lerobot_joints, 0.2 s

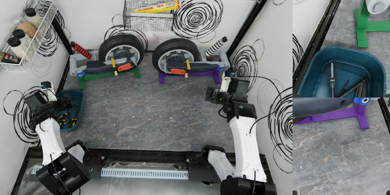R joints -8 52 51 -42 -1 0, 281 -342 224, 73 -9 -68, -13 -99 0, 88. L joints 39 51 34 -23 18 15, 256 444 164, 76 20 -62, 27 -96 1, 86. Camera -130 -11 886, 49 2 -87, 3 -100 0
{"right_j1.pos": -8.0, "right_j2.pos": 52.4, "right_j3.pos": 51.3, "right_j4.pos": -41.8, "right_j5.pos": -0.7, "right_j6.pos": -0.4, "right_grip.pos": 100, "left_j1.pos": 38.8, "left_j2.pos": 51.5, "left_j3.pos": 33.7, "left_j4.pos": -22.9, "left_j5.pos": 18.1, "left_j6.pos": 14.5, "left_grip.pos": 98}

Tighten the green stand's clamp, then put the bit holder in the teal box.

{"right_j1.pos": -8.0, "right_j2.pos": 52.4, "right_j3.pos": 51.3, "right_j4.pos": -41.8, "right_j5.pos": -0.7, "right_j6.pos": -0.4, "right_grip.pos": 100, "left_j1.pos": 38.5, "left_j2.pos": 51.0, "left_j3.pos": 34.8, "left_j4.pos": -23.6, "left_j5.pos": 18.0, "left_j6.pos": 14.5, "left_grip.pos": 100}
